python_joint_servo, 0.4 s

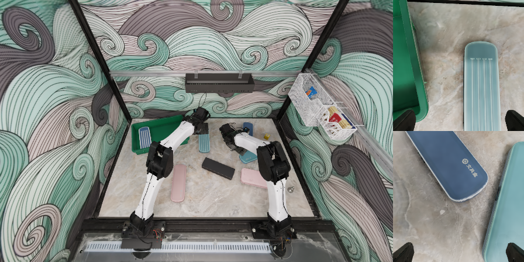R joints 23 123 90 -41 36 66, 458 -210 63, 43 -45 -78, -74 -68 -2, 93. L joints -30 135 125 -49 -16 -28, 525 57 134, 57 -1 -82, 3 -100 3, 93. Camera -128 50 895, 65 1 -76, 1 -100 -1
right.servo_j([0.401, 2.150, 1.569, -0.718, 0.630, 1.161])
right.gripper.move(0.093)
left.servo_j([-0.528, 2.348, 2.176, -0.858, -0.277, -0.487])
left.gripper.move(0.093)

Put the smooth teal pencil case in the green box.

right.servo_j([0.305, 2.090, 1.500, -0.827, 0.645, 1.317])
right.gripper.move(0.094)
left.servo_j([-0.597, 2.533, 2.336, -0.815, -0.355, -0.507])
left.gripper.move(0.094)
